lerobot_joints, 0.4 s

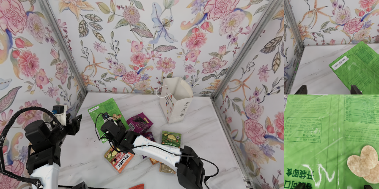R joints 65 127 110 -20 27 9, 325 213 179, 71 45 -53, 60 -78 14, 62. L joints 31 50 49 -20 34 12, 298 376 300, 96 -8 -28, -8 -100 1, 58. Camera -44 23 834, 69 3 -72, 5 -100 0
{"right_j1.pos": 65.1, "right_j2.pos": 126.5, "right_j3.pos": 110.0, "right_j4.pos": -20.2, "right_j5.pos": 27.4, "right_j6.pos": 9.0, "right_grip.pos": 66, "left_j1.pos": 31.2, "left_j2.pos": 50.0, "left_j3.pos": 49.3, "left_j4.pos": -19.9, "left_j5.pos": 34.4, "left_j6.pos": 11.8, "left_grip.pos": 62}

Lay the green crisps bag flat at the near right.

{"right_j1.pos": 64.4, "right_j2.pos": 116.3, "right_j3.pos": 94.3, "right_j4.pos": -14.9, "right_j5.pos": 28.7, "right_j6.pos": 6.2, "right_grip.pos": 63, "left_j1.pos": 31.2, "left_j2.pos": 50.0, "left_j3.pos": 49.3, "left_j4.pos": -19.9, "left_j5.pos": 34.4, "left_j6.pos": 11.8, "left_grip.pos": 61}
